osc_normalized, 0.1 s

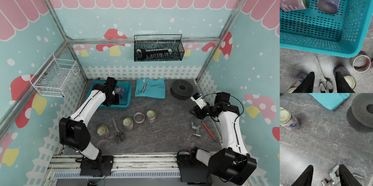R 266 -317 208, 51 36 -78, 57 -82 0, 41. L 339 216 179, 28 -3 -96, 12 -99 7, 38. Camera -118 42 881, 62 -1 -79, -1 -100 1

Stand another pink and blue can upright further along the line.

[0.000, 0.000, 0.000, 0.000, 0.000, 0.000, 0.11, 0.058, 0.002, -0.031, 0.007, -0.045, -0.029, 0.18]
